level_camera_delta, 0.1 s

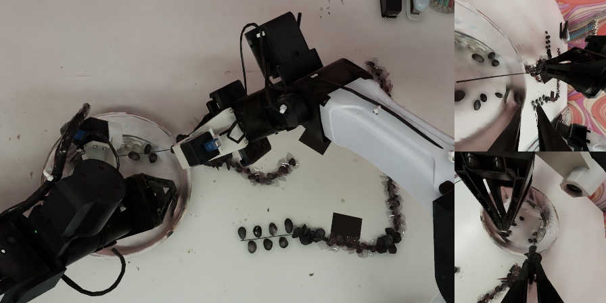R 9 755 294, -73 68 -9, -46 -38 80, 10. L -31 756 225, 59 62 52, 70 -71 6, 20. Camera 853, 7 94 35, 100 -7 0

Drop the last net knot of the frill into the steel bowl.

R500500500500500500490 L465475497499496503504
